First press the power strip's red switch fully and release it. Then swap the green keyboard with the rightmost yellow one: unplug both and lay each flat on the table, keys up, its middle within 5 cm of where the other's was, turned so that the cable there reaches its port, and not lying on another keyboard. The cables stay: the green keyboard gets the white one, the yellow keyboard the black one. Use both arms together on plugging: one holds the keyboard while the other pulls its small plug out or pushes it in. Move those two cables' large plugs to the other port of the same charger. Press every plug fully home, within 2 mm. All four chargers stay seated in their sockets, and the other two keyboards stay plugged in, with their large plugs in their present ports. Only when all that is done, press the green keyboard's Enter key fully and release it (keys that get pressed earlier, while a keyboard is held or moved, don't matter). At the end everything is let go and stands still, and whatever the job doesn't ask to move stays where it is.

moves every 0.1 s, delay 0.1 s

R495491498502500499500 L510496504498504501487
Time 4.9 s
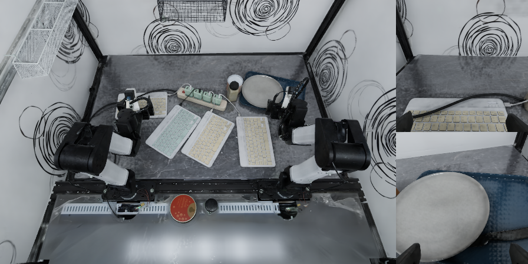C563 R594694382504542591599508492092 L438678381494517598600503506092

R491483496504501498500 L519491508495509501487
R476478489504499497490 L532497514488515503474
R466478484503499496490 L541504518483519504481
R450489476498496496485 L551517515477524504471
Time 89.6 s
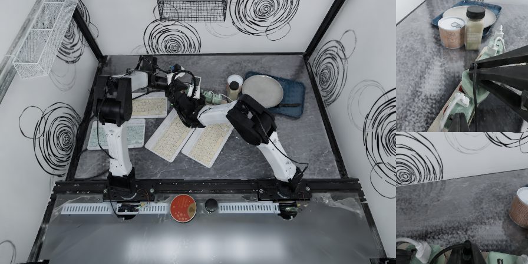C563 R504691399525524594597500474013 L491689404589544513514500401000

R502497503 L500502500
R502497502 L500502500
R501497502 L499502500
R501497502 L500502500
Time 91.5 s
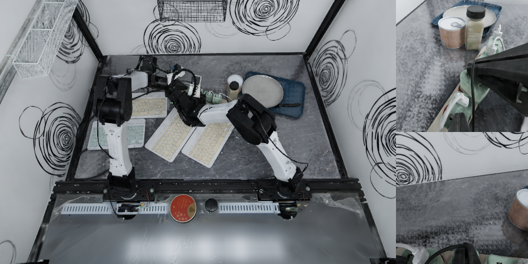C563 R505691400526524594596499474006 L491689404589544513514500401000

R499500499500500501494 L500502499
L500502499
R500500498
R500500497
R501500496
R501500494
R501500493
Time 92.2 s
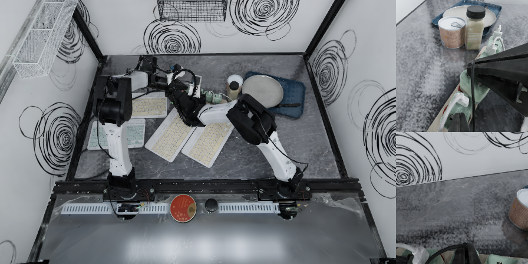C563 R505691400526524594596500474006 L491689404589544513514500401000

R501500492
R501500491
R501500490
R501500490
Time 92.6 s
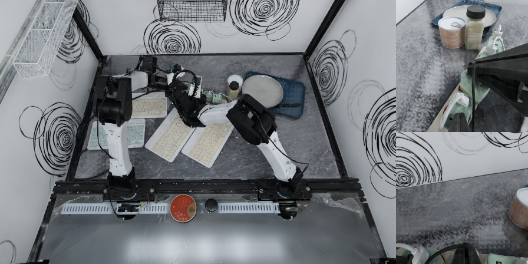C563 R505691400525523594596502473006 L491689404589544513514500401000

R500500490
R500499491
R500499491499499497494
R500499491499499497494
R500500491498499497494
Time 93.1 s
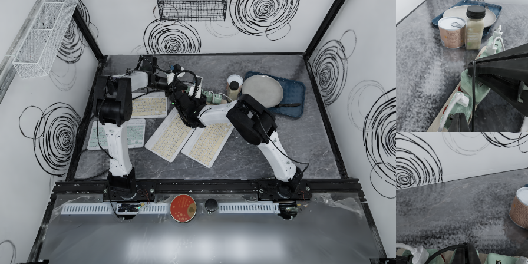C563 R505691400525523594596503473006 L491689404589544513514500401000

R500500492498500497494
R500500493498500497494
R500500495
R500499496
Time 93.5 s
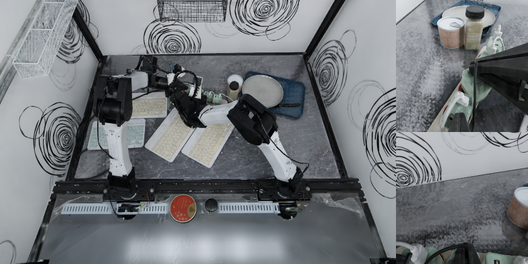C563 R506691399526524594596502473006 L491689403589544512514499401000

R500499497
R500500497 L499502501
R500500498 L499502502
L499502502
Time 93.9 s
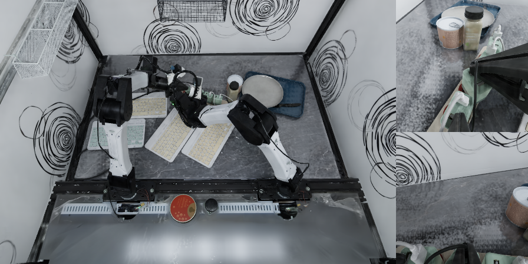C563 R506691399526524593596501473006 L491689403589544512514499401000

L499502502
L499502502
R501499498 L496512499498498503500
R503499498 L494522497495497506500
R504499498 L494522497495497506500
R505499499 L494521498495497506500
R504499499 L493521499495497506500
